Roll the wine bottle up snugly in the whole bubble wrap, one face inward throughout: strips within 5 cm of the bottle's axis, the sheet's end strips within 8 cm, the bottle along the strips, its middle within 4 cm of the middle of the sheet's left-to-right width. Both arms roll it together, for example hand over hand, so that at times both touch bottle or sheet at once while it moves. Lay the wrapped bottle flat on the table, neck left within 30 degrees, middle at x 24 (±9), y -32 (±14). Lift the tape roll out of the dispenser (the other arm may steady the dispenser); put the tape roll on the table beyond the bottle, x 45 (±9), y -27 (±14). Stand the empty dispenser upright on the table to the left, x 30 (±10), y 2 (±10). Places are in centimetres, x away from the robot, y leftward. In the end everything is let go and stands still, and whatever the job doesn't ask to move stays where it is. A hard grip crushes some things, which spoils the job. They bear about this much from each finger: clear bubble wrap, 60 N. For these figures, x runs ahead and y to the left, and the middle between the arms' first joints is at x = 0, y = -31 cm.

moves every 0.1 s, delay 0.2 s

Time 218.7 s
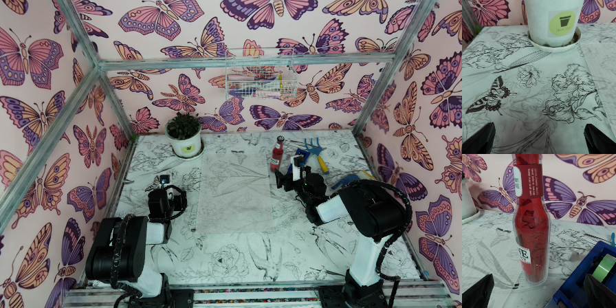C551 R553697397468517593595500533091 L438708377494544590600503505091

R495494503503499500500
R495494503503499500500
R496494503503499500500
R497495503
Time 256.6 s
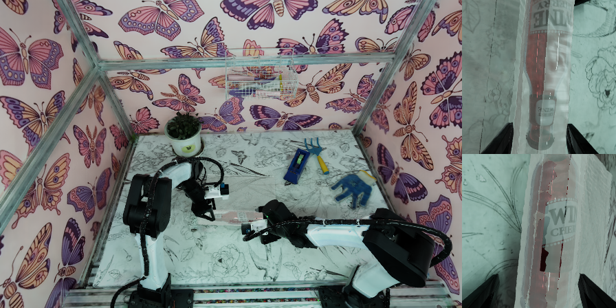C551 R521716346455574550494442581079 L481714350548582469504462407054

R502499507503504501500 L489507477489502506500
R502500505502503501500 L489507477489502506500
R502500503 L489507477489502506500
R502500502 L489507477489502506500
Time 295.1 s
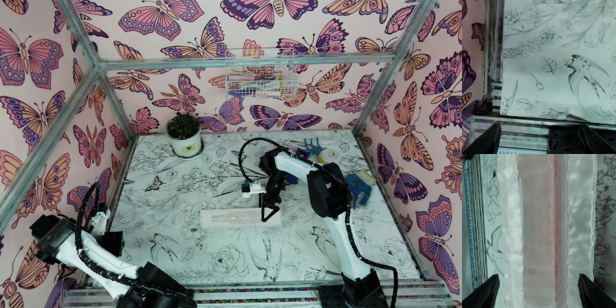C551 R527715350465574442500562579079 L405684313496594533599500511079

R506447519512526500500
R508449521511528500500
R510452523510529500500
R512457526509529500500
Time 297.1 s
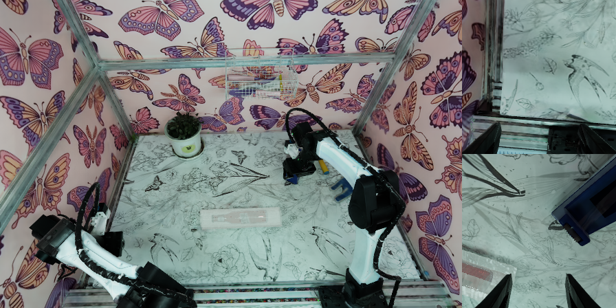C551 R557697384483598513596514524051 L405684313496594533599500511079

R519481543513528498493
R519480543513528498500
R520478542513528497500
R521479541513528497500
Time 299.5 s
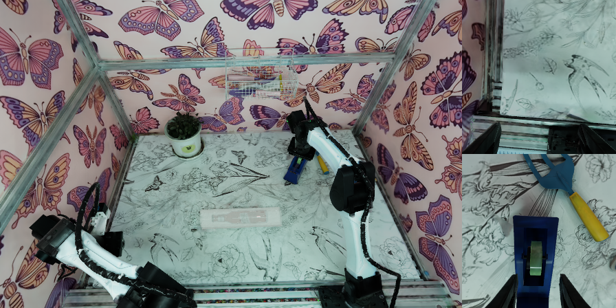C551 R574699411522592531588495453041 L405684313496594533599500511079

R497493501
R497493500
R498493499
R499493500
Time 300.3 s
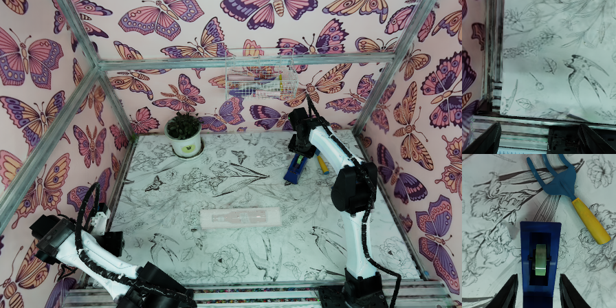C551 R573696412520592534588499452041 L405684313496594533599500511079

hold
R500502499
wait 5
R500504504502500500500
R499507509504500501500
R500513506503500500500
R501514504
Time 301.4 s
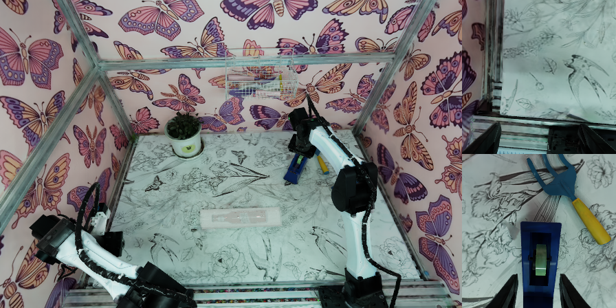C551 R573697413520592535588499452041 L405684313496594533599500511079

R502513501501500500500
R502510502
R502507503
R502506503
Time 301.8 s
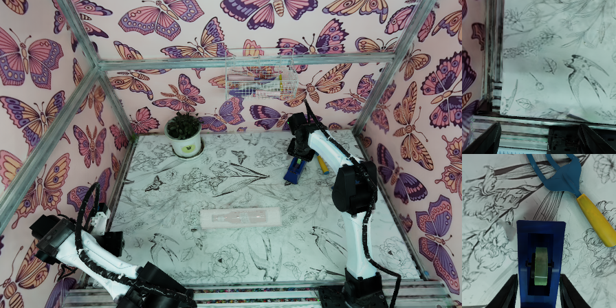C551 R573702412520592535588499452041 L405684313496594533599500511079

R502504503
R502504501500500499500
R503505499499500499500
R503506498
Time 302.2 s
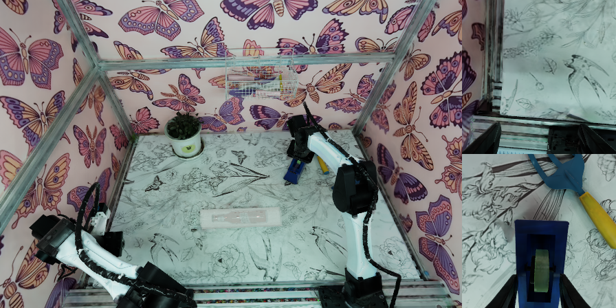C551 R573705412519591536588500452041 L405684313496594533599500511079

R503506498
R503503499
R502500501499500499495
R502500501499500499495
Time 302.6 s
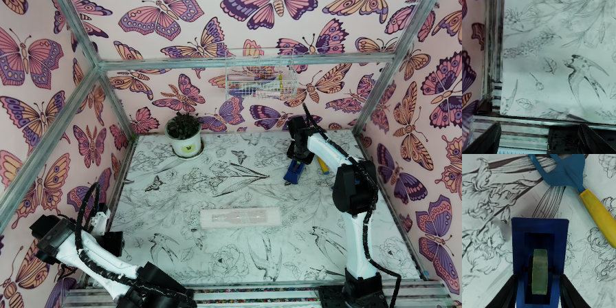C551 R573706412520592535588499452041 L405684313496594533599500511079

R502500501499500499492
R502500501500500499492
R502501501499500499492
R502502500499500499492
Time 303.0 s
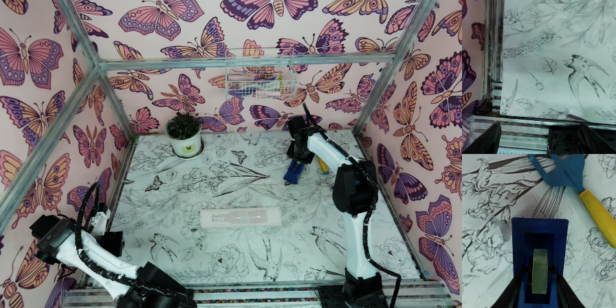C551 R573706412520592535588499452033 L405684313496594533599500511079

R502502500499500499492
R501505499499500499492
R501505499499500499492
R501505499499500499492
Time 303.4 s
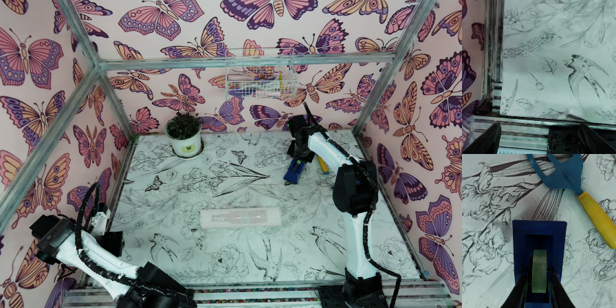C551 R574705412520592535588500452021 L405684313496594533599500511079

R501505499499500500492
R500505499499500500494
R500504499499500500495
R500504499499500500495
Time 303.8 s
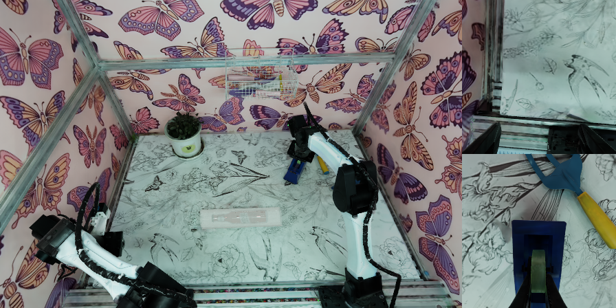C551 R574705412520591535588499452012 L405684313496594533599500511079

R500504499499500500495
R500504499499500500506
R500504499
R500504499
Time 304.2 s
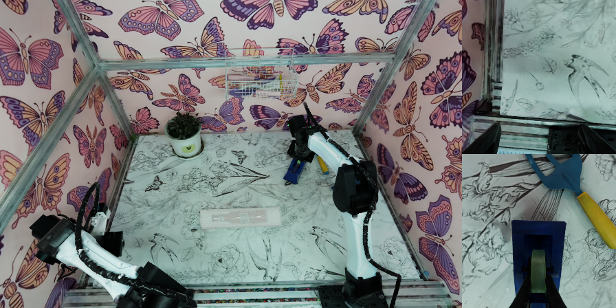C551 R574705412520591535588499452012 L405684313496594533599500511079

R500504499
R500504499
R500504499
R500504499
R500504499
R500504500
R500504500
R500504500
R500504499
R500503500
R500495500
R500487499
R500476499
R500466499
R500456499
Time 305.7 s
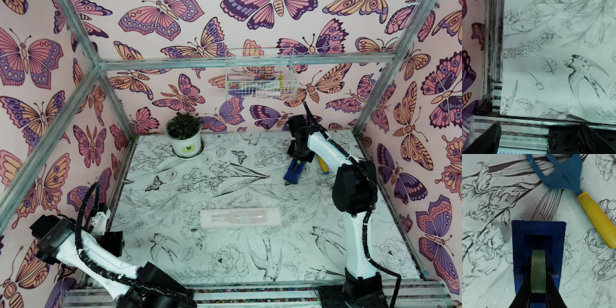C551 R574705412520592534588498452012 L405684313496594533599500511079

R500449499
R488449494503496501500
R477454488503493500500
R471467485503486500500
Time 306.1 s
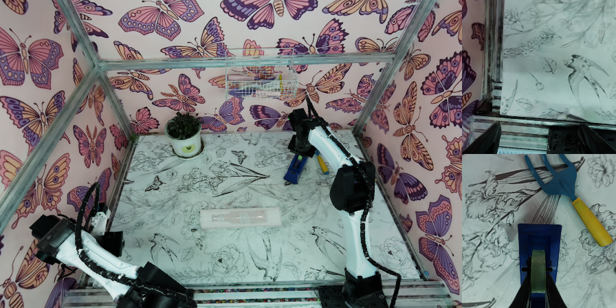C551 R574697413520592534588498452012 L405684313496594533599500511079

R467472485505479501500
R467472487509474502500
R468463494513473504500
R466455501517472506500
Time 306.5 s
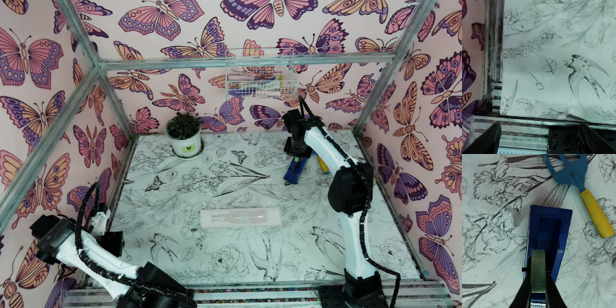C551 R568698408519593531593494463012 L405684313496594533599500511079

R463454505518471507500
R461458502517470507500
R461461501516470506500
R461461500516470506500
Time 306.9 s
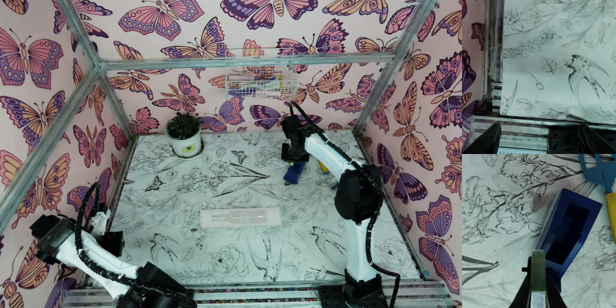C551 R561698405509592537599496487012 L405684313496594533599500511079

R461460500516470507500
R461461500516469507500
R461461500517469508500
R456467497516472507500
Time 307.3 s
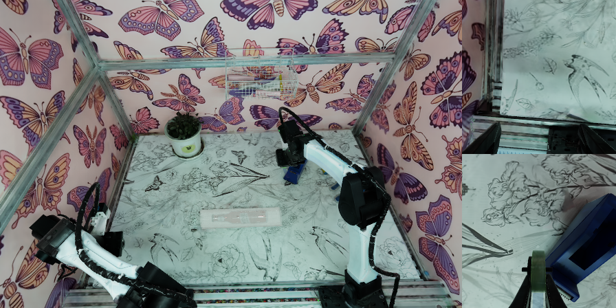C551 R553700402496591541599498513012 L405684313496594533599500511079

R450472494515475507500
R455470497514481507500
R456475497513485508500
R459479499513488508500
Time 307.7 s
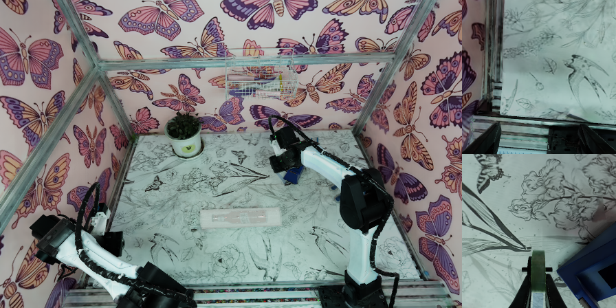C551 R543703399484589543593499537012 L405684313496594533599500511079

R459485497512489507500
R464482499511491507500
R465482501510492507500
R470484503509494507500
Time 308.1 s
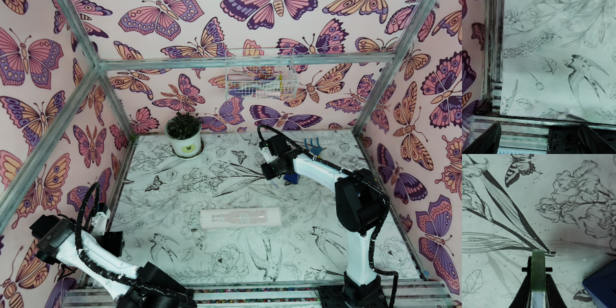C551 R534707396479587544588498547012 L405684313496594533599500511079

R473488502508494506500
R474491500507494506500
R476489500506495505500
R478486502506495505500
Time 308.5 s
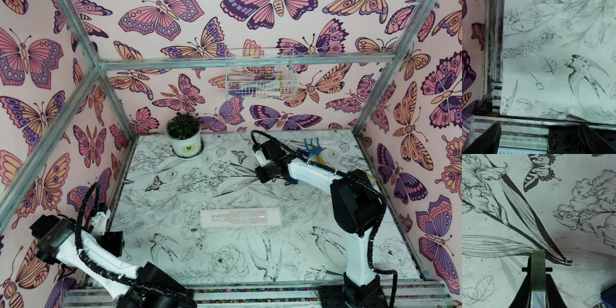C551 R528709395475585546586498551012 L405684313496594533599500511079

R480483503506496506500
R481483503506496506500
R481484502506496505500
R480485501506496505500
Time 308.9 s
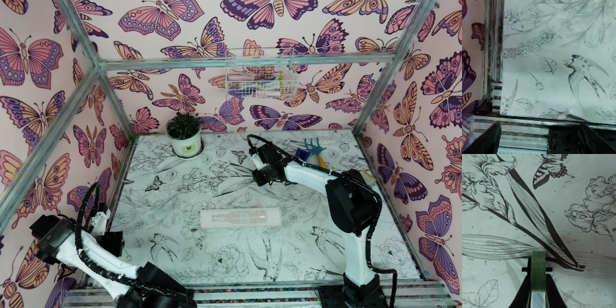C551 R525712394474585545585498553012 L405684313496594533599500511079

R482484501505496505500
R484482502505497505500
R487479503505497505500
R487478504506497505500
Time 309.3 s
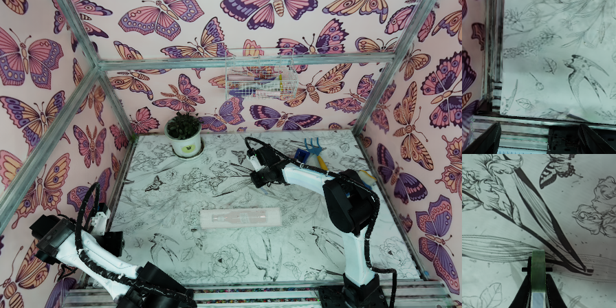C551 R523714393473585545584498554012 L405684313496594533599500511079

R487478503505497505500
R487479503505497505500
R489479503505498505500
R491480503504498504500
R494482503504499503500
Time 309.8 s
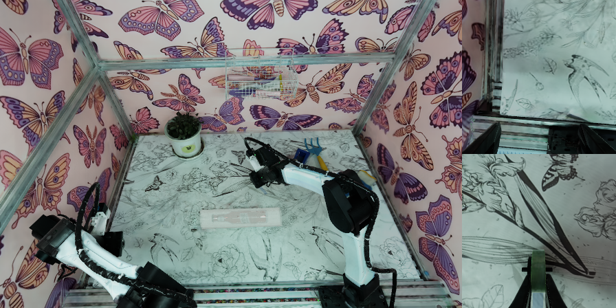C551 R522713394471584546584499555012 L405684313496594533599500511079

R497483503503500503500
R498484503503500502500
R498489503
R499495503
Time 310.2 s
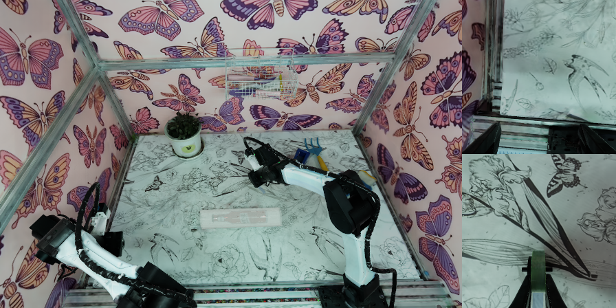C551 R521711394469583547583499556012 L405684313496594533599500511079

hold
hold
R501502500
R501503500
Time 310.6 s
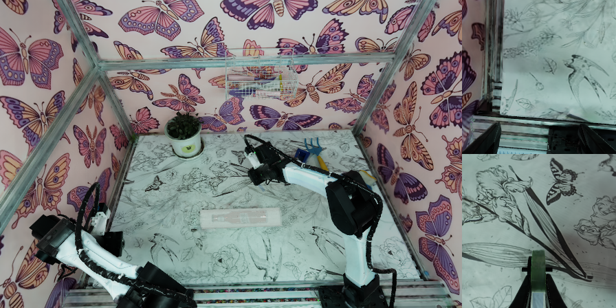C551 R520708394468581549583499556012 L405684313496594533599500511079

R501503499
R501503499
R501503499
R501503499
R501502500
R501502500
R499506501500500500500
R497509502501500501500
R497515502
R497521500
R498528497
R499533495497500498500
